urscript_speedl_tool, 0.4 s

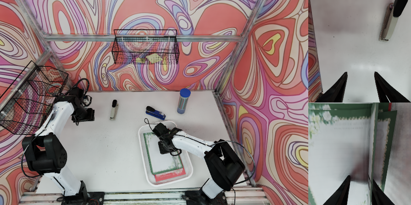R 79 846 345, 0 98 20, 98 -4 21, 42. L -386 740 480, -3 97 24, 99 1 10, 61. Camera 883, 0 77 64, 100 0 0

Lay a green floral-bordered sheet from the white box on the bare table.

speedl(in_tool([0.000, 0.035, -0.006, -0.06, 0.00, -0.01]), a=5) # right
rq_move(221) # right
speedl(in_tool([0.000, 0.000, 0.000, 0.00, 0.00, 0.00]), a=5) # left
rq_move(88) # left
